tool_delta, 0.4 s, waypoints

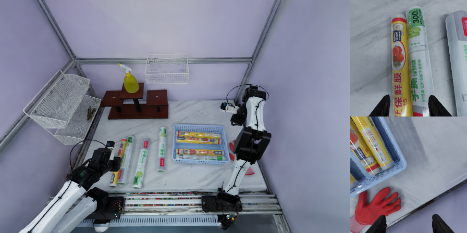R 350 691 530, -7 98 20, 50 -14 86, 54. L -335 770 318, 2 79 61, 100 2 -7, 48. Camera 884, -1 78 63, 100 1 0

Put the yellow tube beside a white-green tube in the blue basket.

R500500500500500500501 L481486501502498494499
